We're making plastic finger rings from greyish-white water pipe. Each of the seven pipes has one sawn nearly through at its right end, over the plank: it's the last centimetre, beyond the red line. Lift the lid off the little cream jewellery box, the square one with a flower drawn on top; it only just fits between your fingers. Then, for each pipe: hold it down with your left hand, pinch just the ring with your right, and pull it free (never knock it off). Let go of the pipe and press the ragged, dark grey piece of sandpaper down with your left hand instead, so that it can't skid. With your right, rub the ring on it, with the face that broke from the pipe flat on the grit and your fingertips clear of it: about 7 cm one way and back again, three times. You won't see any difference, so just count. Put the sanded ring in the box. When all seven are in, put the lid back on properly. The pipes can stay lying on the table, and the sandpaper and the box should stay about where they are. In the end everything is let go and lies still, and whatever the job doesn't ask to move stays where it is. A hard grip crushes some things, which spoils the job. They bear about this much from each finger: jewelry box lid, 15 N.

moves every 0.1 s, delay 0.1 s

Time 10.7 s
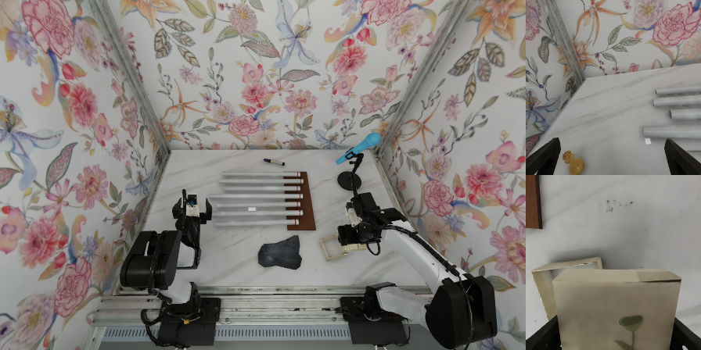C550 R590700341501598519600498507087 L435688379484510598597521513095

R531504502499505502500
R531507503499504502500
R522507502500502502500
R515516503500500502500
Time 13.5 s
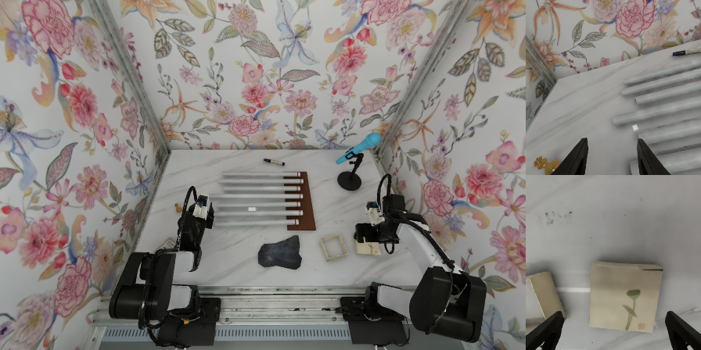C550 R606704344496597524600503502094 L448689376507522597596526488041

R472483512511478511495 L542508497487523507500
R470484515513477512495 L540507496488522507500
R469484517514476512495 L541505495489522506500
R468484519516476512495 L539506494489522506500
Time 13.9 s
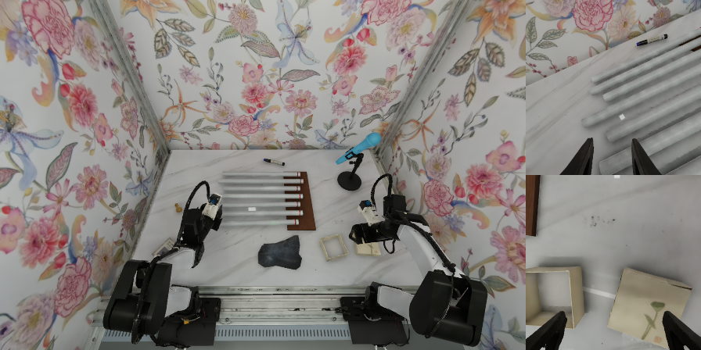C550 R599702346481594528597513521087 L460691375525534591589528465036

R468485518516475512495 L538505494489521506500
R467487517515475513495 L537503494490521505500
R467489516515475513495 L537504493490521505500
R467490515515475513495 L536507493489521505500
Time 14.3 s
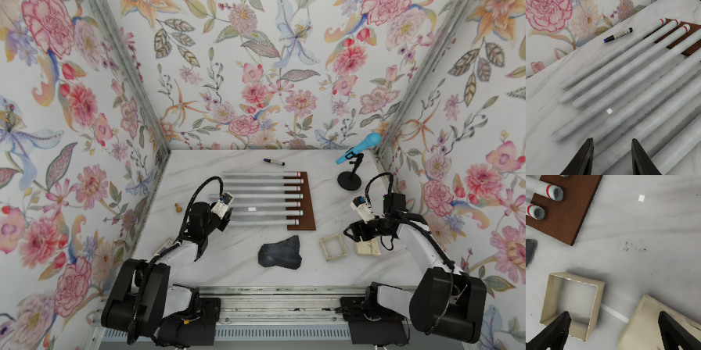C550 R592700351466588534589519541081 L470693374539543582580528447036

R466489515515475513495 L536508492489521505500
R466491514515474514495 L537506492490521505500
R467491513516474514495 L537505491490521505500
R468491514517475514495 L537504491490521505500
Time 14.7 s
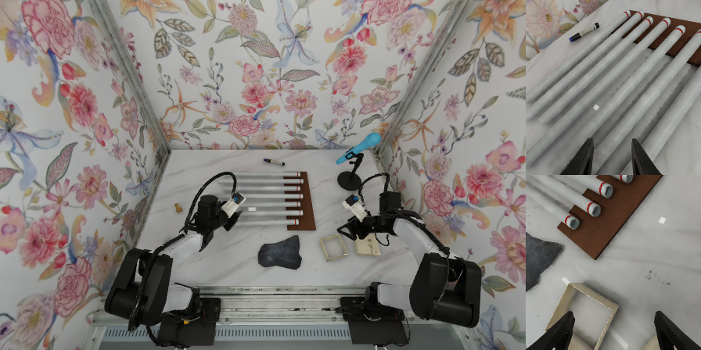C550 R583700355446577533573524564073 L481695373552554566566524428036

R467490515517475514495 L536504491490522505500
R467491515517475514495 L537504490489522505500
R468491516518475514495 L537504489488523505500
R469490517519475515495 L538503488488523505500
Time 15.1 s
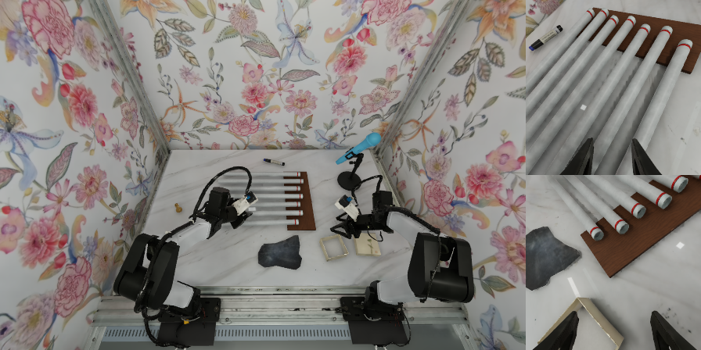C550 R576702358432568527556524579066 L491697372559562552551520417036

R469491517519475515495 L538503486488523505500
R469492516518475515495 L537504485487523504500
R469493514517475515495 L536504484487523504500
R469494512517476515495 L533505484487522504500
